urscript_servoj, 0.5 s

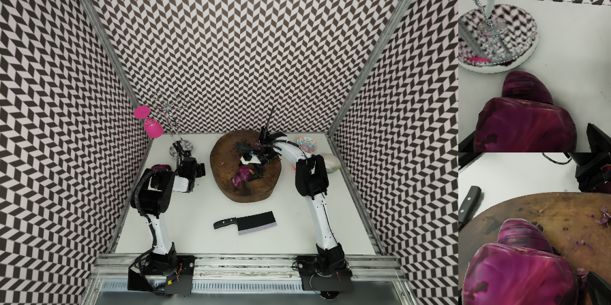R joints 20 139 119 -74 -55 -96, 387 -13 100, -32 75 -58, 91 41 1, 94. L joints -10 111 46 28 -14 -11, 464 270 32, 80 11 -59, 14 -99 1, 93. Camera -112 46 882, 62 2 -78, 1 -100 -2
servoj([0.3513, 2.4249, 2.0847, -1.2828, -0.9599, -1.6740]) # right
rq_move(0) # right
servoj([-0.1696, 1.9318, 0.8082, 0.4963, -0.2375, -0.1850]) # left
rq_move(3) # left

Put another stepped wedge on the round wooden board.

servoj([0.3518, 2.4228, 2.0628, -1.2819, -0.9586, -1.6632]) # right
servoj([-0.1685, 1.9699, 0.8105, 0.5231, -0.2383, -0.1729]) # left
rq_move(0) # left
